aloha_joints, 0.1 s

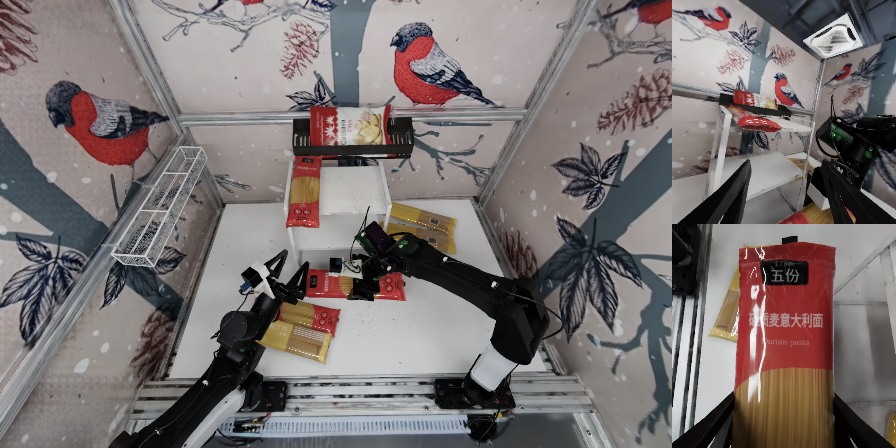R joints 45 98 82 -48 -18 -41, 255 21 171, 6 52 -85, 100 -2 5, 79. L joints -27 36 10 50 6 -14, 239 164 330, 78 -50 38, -59 -78 18, 70. Camera -118 58 900, 64 0 -77, -1 -100 -1
[-0.468, 0.627, 0.180, 0.866, 0.106, -0.237, 0.75, 0.783, 1.711, 1.432, -0.835, -0.319, -0.713, 0.84]

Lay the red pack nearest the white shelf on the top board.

[-0.369, 0.667, 0.165, 0.953, 0.367, -0.084, 0.76, 0.756, 1.667, 1.435, -0.893, -0.362, -0.763, 0.40]
